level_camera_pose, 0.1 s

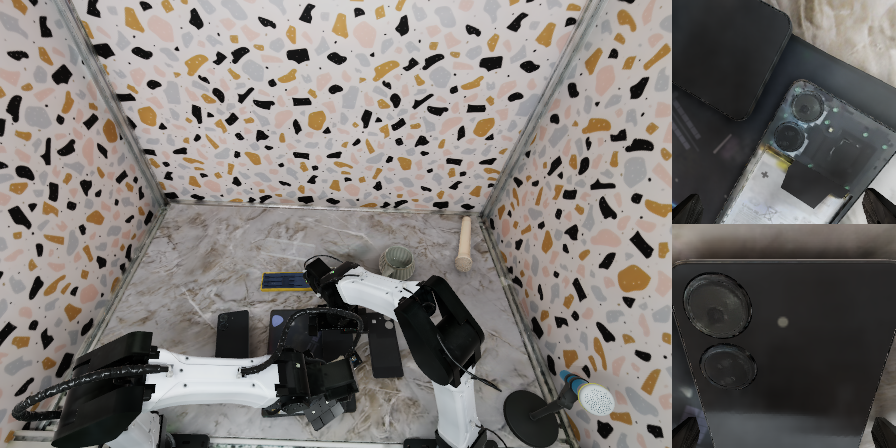R 26 814 367, 0 100 1, 100 0 6, 100. L -19 781 223, 14 94 31, 55 18 -82, 94. Camera 831, 2 74 68, 100 -3 0
R507704342500600501600500506100 L495695306514594531555518418094

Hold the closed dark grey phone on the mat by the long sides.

R507703342500600501600500506100 L498691310519585549574520436095
